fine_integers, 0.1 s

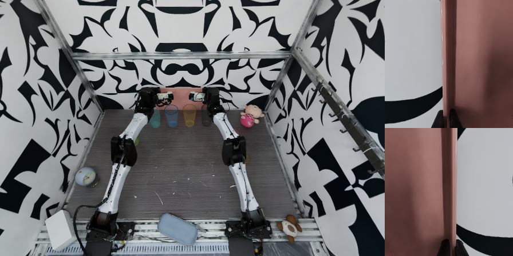R 745 -142 195, 97 18 -14, 14 0 99, 4. L 746 149 196, 98 -17 -14, -14 0 -99, 4. Camera -121 -47 902, 62 -1 -79, -1 -100 1
74472,-14170,19546,12329,14426,12745,376,74587,14923,19562,-12321,14351,-12744,381

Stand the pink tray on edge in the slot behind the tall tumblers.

74483,-14379,19660,12449,14283,12663,0,74584,14923,19562,-12350,14356,-12747,0
